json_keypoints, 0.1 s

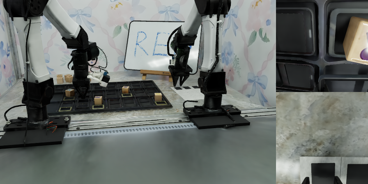R 332 -283 28, 24 1 -97, 9 -100 1, 31. L 219 174 32, 11 1 -99, -99 0 -11, 5. Camera -756 90 373, 93 -15 -32, -16 -99 0
{"right": {"points": [302.9, -284.4, 144.2, 329.6, -257.5, 27.5, 334.0, -307.9, 27.9]}, "left": {"points": [206.1, 173.1, 150.8, 207.1, 174.2, 30.1, 231.8, 174.1, 32.9]}}

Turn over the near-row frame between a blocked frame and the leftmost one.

{"right": {"points": [302.9, -284.4, 144.2, 329.6, -257.0, 27.5, 334.1, -308.5, 27.9]}, "left": {"points": [203.5, 175.2, 148.8, 203.0, 177.1, 28.4, 222.9, 177.0, 30.0]}}
